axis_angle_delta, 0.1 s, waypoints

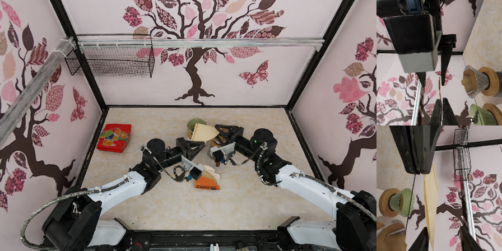R 332 -61 283, 68 72 -9, 9 4 99, 40. L 277 8 268, 44 -90 -2, -4 0 -100, 1. Camera -152 57 885, 65 0 -76, 0 -100 0

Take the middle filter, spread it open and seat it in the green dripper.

right position: -1.2 -1.7 2.2; rotation: 0.30 -0.84 -0.45 3.5; gripper: 4.0
left gripper: 0.0
